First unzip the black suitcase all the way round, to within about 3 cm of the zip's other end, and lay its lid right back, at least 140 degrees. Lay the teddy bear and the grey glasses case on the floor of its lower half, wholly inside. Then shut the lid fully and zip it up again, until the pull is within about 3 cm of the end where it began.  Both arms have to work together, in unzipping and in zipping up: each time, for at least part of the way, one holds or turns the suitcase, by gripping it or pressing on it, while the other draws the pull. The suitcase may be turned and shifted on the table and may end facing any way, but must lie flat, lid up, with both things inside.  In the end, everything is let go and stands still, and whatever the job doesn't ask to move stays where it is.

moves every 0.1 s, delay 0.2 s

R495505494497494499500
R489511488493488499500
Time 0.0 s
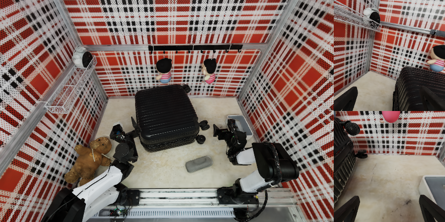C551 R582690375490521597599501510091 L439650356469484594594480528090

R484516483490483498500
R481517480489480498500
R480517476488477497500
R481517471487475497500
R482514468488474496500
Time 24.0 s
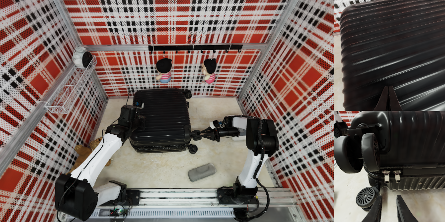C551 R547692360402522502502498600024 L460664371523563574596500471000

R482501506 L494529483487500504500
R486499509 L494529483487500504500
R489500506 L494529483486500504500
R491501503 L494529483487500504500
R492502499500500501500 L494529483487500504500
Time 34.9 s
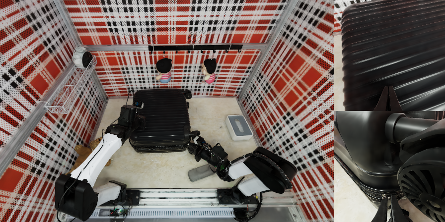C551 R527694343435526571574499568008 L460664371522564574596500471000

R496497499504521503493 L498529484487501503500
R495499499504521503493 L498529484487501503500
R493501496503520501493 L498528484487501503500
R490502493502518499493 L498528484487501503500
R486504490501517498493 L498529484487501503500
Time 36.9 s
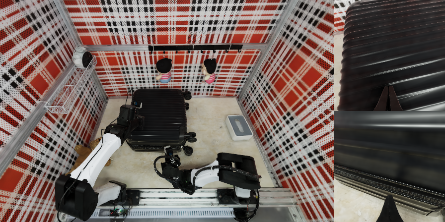C551 R496694333469527591595499532000 L457664371519564574597502474000

R502497501502503501500 L503529483487503501500
R505500501502503500500 L503529483487503501500
R505499501502503500500 L504529483487503501500
R505498502503503501500 L504529483487503501500
R505498502503503501500 L504529483487503501500
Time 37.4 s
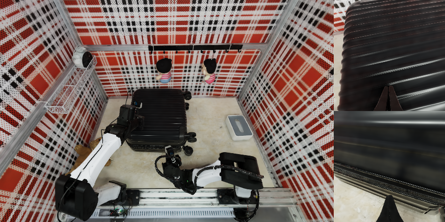C551 R494694333468528591594500533000 L457664371519564574597502474000

R505498502503503501500 L503529483487503501500
R505501501502503499500 L504529483487503501500
R505503501501502498500 L504528483487503501500
R504505500 L503529483487503501500
R503504500 L503529484487503501500
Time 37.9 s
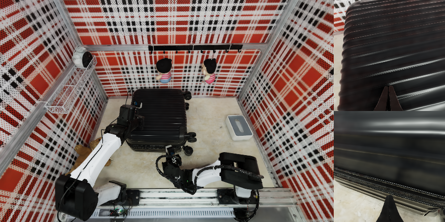C551 R495692334470525592595502530000 L457664371519564574597502474000

R501503500500500499532 L504529483487503501500
R500501500500500499532 L504529483487503501500
R499500500500500500522 L504528483487503501500
L503529483487503501500
L503529483487503501500
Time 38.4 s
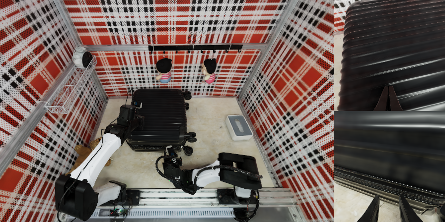C551 R495693334471525592595500530032 L457664371519564574597502474000

L504529483487503501500
L504529483487503501500
L503529483487503501500
R507500490499501499500 L504529483487503501500
R515501480499503497500 L504529483487503501500
R517500475498504496500 L504528483487503501500
R518496476497505496500 L504529483487503501500
R515492487495508497494 L503529483487503501500
R511491494494511497494 L504529483487503501500
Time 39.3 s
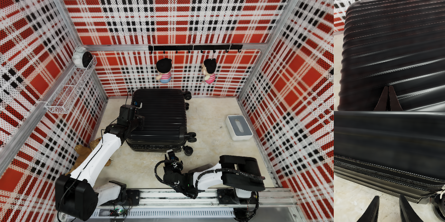C551 R498695327473528592596496529032 L457664371519564574597502474000

R503488500493511498494 L504529483487503501500
R500488502494510499500 L504529483487503501500
R500493506495507499500 L503528483487503501500
R500498509497505498500 L504529483487503501500
R499503509498503498500 L504528484487503501500
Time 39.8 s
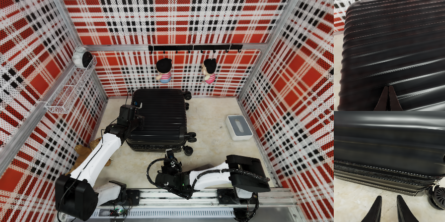C551 R496690326482534592598500519025 L457664371519564574597502474000

R499504510498502498500 L504528483487503501500
R499503509 L504529483487503501500
R499502509 L503528483487503501500
R498503509 L504529483487503501500
R497504509 L504529483487503501500
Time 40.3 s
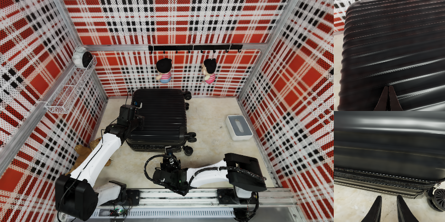C551 R497691330487535593599498515025 L457664371519564574597502474000

R498505507499500499500 L503529483487503501500
R498505504 L503529483487503501500
R499504501 L504529483487503501500
L504529483487503501500
L504529483487503501500
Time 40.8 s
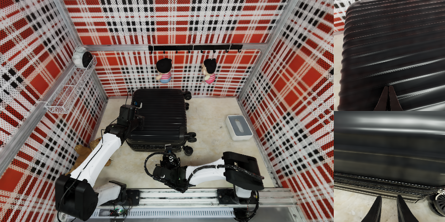C551 R496692333488536593599497514025 L457664371519564574597502474000

L504528483487503501500
L504529483487503501500
L503529483487503501500
L503528483487503501500
L504529483487503501500
L504529483487503501500
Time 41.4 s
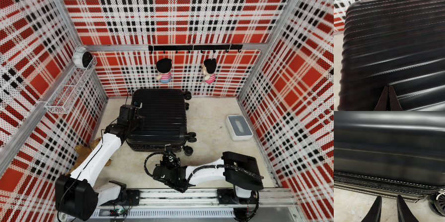C551 R496693333487536592599497515025 L457664371519564574597502474000

L503529483487503501500
L504528483487503501500
L504529483487503501500
R503498495500495501500 L503529484487503501500
R506496489500491502500 L503529483487503501500
R509494484500487504500 L504528483487503501500
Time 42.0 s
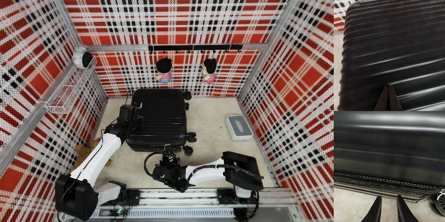C551 R496693333487537592599497516025 L457664371519564574597502474000

R507489481501485506500 L504529483487503501500
R505487483501484507500 L504529483487503501500
R505489485501483506500 L503529483487503501500
R508490489501483505500 L504529483487503501500
R509490490502483505500 L504529483487503501500
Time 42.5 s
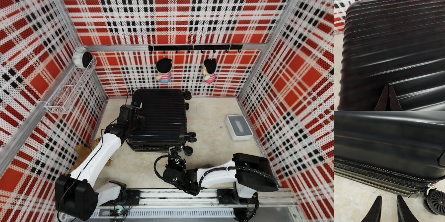C551 R502693328473537589595496530025 L457664371519564574597502474000

R510491492502483504500 L504529483487503501500
R512492495501483504500 L504529483487503501500
R513493496501483503500 L503529483487503501500
R514494496501482503500 L503529484487503501500
R520496496501478503500 L504529483487503501500
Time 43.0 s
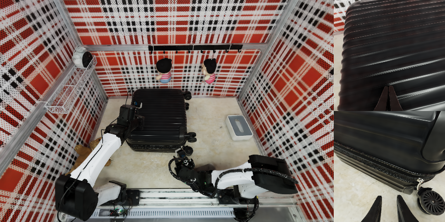C551 R510693326457538582588496548025 L457664371519564574597502474000

R527497497501475503500 L504528483487503501500
R527492503503477506500 L503528483487503501500
R518487504504478508500 L503529483487503501500
R505488500504482507500 L504529483487503501500
R497489501505486506500 L504529483487503501500
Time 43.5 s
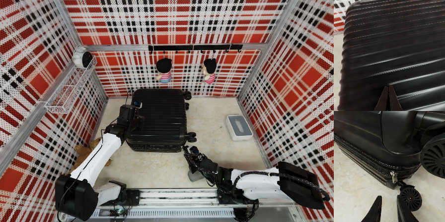C551 R525692330443537574579498562025 L457664371519564574597502474000

R493490503505490506500 L504529483487503501500
R495490508505493507500 L504529483487503501500
R497491506504496506500 L503529483487503501500
R494493503503497505500 L504529483487503501500
R493495501502497504500 L504528483487503501500
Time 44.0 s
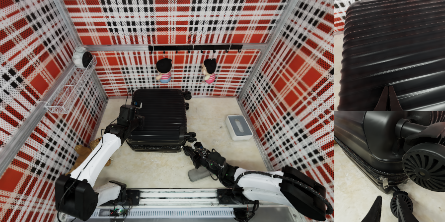C551 R526692335438534570574498567025 L457664371519564574597502474000

R494498503502498503500 L504529483487503501500
R493496504502499504500 L504529483487503501500
R493493506503500504500 L503529483487503501500
R493492507503500504500 L504529483487503501500
R493489507503500505500 L503529484487503501500
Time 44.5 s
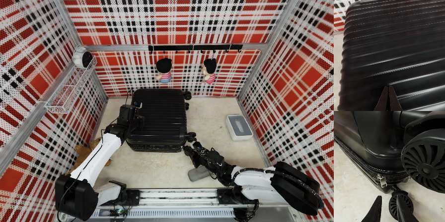C551 R525696336438537569574498568025 L457664371519564574597502474000

R494488505503500505500 L503529483487503501500
R494487502504499506500 L503529483487503501500
R495487501504499506500 L504529483487503501500
R495488501503499505500 L504529483487503501500
R496489501503499505500 L504528484487503501500
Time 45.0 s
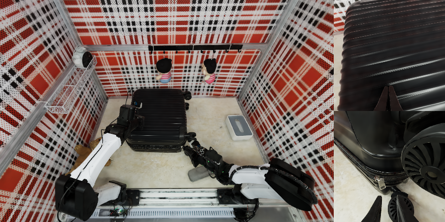C551 R525696337438537569574498567025 L457664371519564574597502474000

R496491500502499504500 L503528483487503501500
R497492500502499503500 L503529483487503501500
R498496499 L504529483487503501500
R499498499 L504528483487503501500
L504529483487503501500
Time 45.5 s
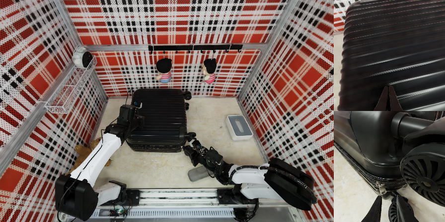C551 R524693338437533570574498567025 L457664371519564574597502474000

L504529483487503501500
L503529484487503501500
R502505495498494499500 L503529483487503501500
R504510491496487497500 L504529483487503501500
R507516486494481495500 L504529483487503501500
R507525479492477492500 L504529483487503501500
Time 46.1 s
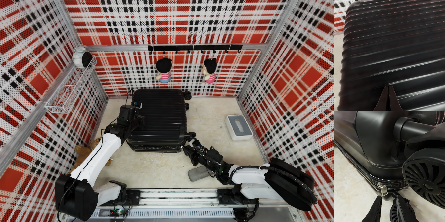C551 R524692338434531568572500570025 L457664371519564574597502474000

R511529479491474490500 L504529483487503501500
R517528482491472490500 L504529483487503501500
R520521488493471492500 L503528484487503501500
R517511491495469494500 L503529483487503501500
R511503494497467497500 L504529483487503501500
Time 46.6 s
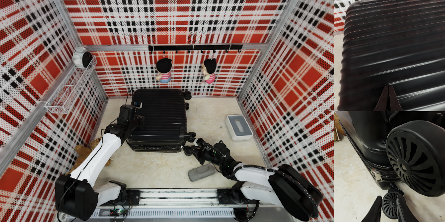C551 R532697339424540552556500583025 L457664371519564574597502474000

R509503495497466499500 L504529483487503501500
R508506494496467501500 L504529483487503501500
R508506493496468503500 L503529483487503501500
R507506491495470505500 L503529484487503501500
R506505490494472507500 L504529483487503501500
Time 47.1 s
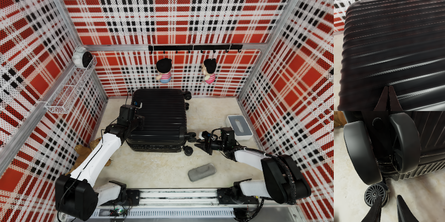C551 R538695347413542528528495596025 L457664371519564574597502474000

R504503488492475508500 L504529483487503501500
R502500487491478509500 L503529483487503501500
R499494487490480510500 L503529483487503501500
R497490488489482510500 L503529483487503501500
R494488492488484510500 L504529483487503501500
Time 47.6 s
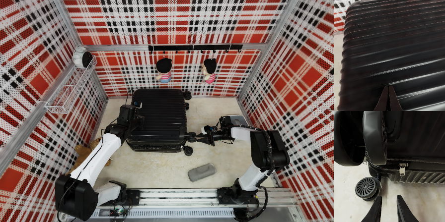C551 R541695355408538503500492600025 L457664371519564574597502474000

R492486495488487510500 L504529483487503501500
R488490495488491508500 L504529483487503501500
R487494493488495506500 L504529483487503501500
R485497491487497505500 L504528483487503501500
R488499491487498504500 L503529483487503501500
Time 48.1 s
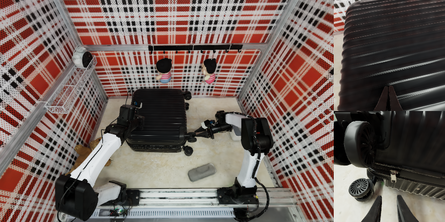C551 R539692361406533490485489598025 L457664371519564574597502474000

R490501490487500503500 L504529483487503501500
R491502487487500503500 L503529483487503501500
R490502485487500502500 L503529484487503501500
R489502484487500502500 L504529483487503501500
R489501484488500502500 L504529483487503501500
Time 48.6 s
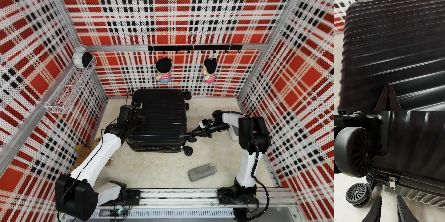C551 R535692361406531487483489598025 L457664371519564574597502474000

R490500485489500502500 L503529483487503501500
R493497487490500502500 L503529483487503501500
R495494488491500503500 L503528484487503501500
R497493489491500503500 L504529483487503501500
R497493488491500503500 L504529483487503501500
